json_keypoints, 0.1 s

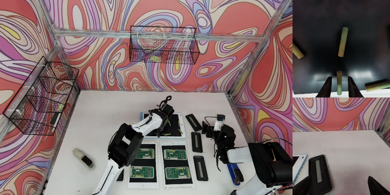R 413 -308 95, 94 -5 -33, -6 -100 -2, 91. L 407 5 24, 26 -3 -97, -8 -100 1, 24. Camera -87 114 894, 66 -4 -75, -3 -100 3
{"right": {"points": [299.7, -301.7, 133.6, 416.5, -253.0, 95.6, 409.4, -363.3, 93.4]}, "left": {"points": [376.3, 8.2, 139.4, 405.4, -17.5, 23.7, 409.1, 26.8, 23.4]}}

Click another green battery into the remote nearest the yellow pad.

{"right": {"points": [299.7, -301.7, 133.7, 416.5, -253.0, 95.8, 409.5, -363.3, 93.5]}, "left": {"points": [374.0, 8.8, 136.1, 402.4, -16.5, 20.0, 406.2, 28.8, 20.0]}}
